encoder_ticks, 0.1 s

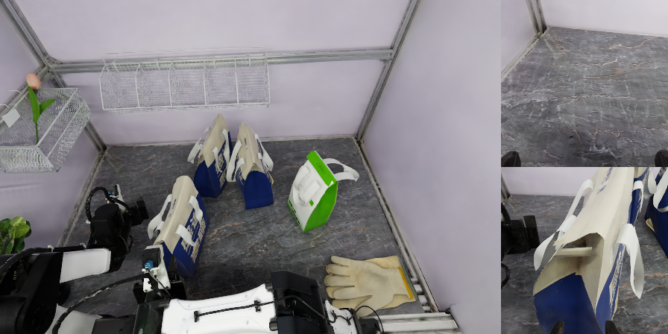R joints 92 120 104 -59 69 77, 145 136 203, 93 11 -35, 10 -99 -3, 26. L joints -1 86 23 43 -15 -3, 386 339 99, 90 25 -36, 25 -97 -3, 95. Camera -88 -67 824, 64 -1 -77, -4 -100 -2
3094,3414,3226,1375,2831,2919,26,2041,3028,2304,2534,1876,2010,95

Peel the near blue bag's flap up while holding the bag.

3105,3481,3337,1211,2880,3016,26,2041,3028,2304,2534,1876,2010,95
